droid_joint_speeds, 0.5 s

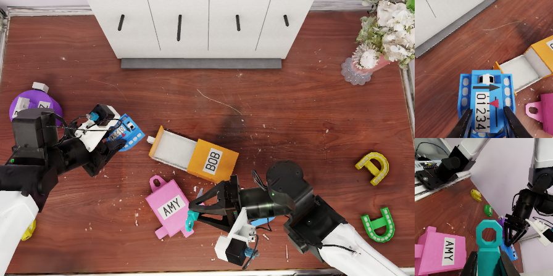R joints 41 76 36 19 -56 -69, 180 16 198, -10 97 -20, 61 22 76, 22. L joints -3 82 52 -24 32 34, 345 197 131, 46 -56 -69, -75 -66 4, 34. Camera 159 2 859, 24 -1 -97, -2 -100 1

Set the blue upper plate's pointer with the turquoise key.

[0.00, 0.00, 0.00, 0.00, 0.00, 0.00, 1.00, 0.29, 0.51, -0.05, 0.41, 0.08, 0.20, 1.00]
